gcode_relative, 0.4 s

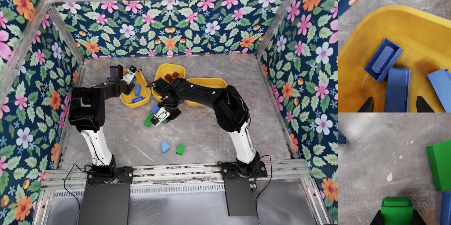R 262 45 58, -13 24 -96, 73 68 7, 31. L 495 255 55, 66 -11 -74, -50 -80 -34, 48. Camera -156 36 896, 48 -1 -88, -4 -100 -1

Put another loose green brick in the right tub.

T1 G91 G1 X33.1 Y-28.6 Z14.4 A-0.6 B-1.7 C-5.2 S0.0
T2 G91 G1 X-38.7 Y-20.6 Z19.5 A-2.0 B1.0 C0.2 S48.5
